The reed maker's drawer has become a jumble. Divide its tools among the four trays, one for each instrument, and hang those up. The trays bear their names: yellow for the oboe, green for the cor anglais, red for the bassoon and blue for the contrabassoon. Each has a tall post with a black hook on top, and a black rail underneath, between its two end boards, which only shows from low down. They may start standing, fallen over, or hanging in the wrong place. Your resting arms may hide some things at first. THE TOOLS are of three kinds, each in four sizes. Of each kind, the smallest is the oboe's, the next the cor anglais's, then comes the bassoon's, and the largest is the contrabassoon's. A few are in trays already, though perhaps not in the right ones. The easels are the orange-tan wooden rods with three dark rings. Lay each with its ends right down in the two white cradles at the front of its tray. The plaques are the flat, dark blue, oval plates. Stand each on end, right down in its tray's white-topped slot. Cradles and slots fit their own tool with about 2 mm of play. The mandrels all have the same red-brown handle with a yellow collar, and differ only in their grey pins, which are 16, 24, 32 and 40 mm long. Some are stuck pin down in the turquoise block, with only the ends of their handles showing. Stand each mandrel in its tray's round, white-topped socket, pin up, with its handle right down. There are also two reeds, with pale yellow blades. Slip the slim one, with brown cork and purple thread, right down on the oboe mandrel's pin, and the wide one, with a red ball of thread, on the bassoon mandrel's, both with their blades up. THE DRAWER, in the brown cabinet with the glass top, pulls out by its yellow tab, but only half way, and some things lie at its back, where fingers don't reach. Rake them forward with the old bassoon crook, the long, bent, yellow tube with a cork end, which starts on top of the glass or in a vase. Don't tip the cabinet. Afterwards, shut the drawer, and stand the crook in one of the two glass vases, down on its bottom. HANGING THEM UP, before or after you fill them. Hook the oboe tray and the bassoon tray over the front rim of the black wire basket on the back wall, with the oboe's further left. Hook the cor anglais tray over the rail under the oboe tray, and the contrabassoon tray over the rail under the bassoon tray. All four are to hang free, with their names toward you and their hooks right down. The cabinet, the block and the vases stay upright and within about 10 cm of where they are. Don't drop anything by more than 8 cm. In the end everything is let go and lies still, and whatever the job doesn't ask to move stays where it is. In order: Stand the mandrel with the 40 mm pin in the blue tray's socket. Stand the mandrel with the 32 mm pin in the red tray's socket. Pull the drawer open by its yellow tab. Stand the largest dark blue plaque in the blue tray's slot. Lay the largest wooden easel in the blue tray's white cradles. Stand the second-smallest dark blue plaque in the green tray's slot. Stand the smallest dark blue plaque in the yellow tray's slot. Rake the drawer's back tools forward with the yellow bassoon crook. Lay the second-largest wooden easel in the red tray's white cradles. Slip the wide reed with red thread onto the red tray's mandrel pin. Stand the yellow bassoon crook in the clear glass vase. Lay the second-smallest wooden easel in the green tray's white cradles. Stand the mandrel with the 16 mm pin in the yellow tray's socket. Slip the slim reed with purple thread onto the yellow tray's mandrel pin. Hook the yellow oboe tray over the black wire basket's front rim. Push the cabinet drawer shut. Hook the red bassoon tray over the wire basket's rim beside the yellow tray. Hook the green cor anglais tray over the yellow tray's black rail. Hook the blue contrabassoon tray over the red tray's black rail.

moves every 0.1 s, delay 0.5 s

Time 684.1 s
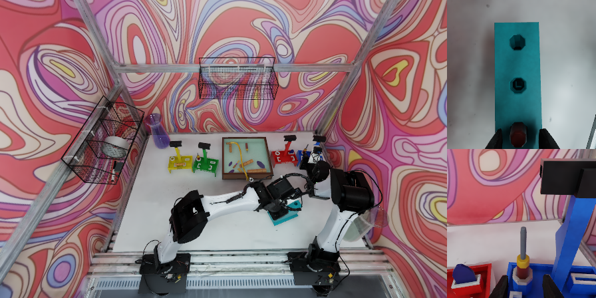C550 R612694406513516598599498487030 L558695327548586516533499406029

L499502501
hold
hold
hold
L500501500500500501480
L500501500500500501480
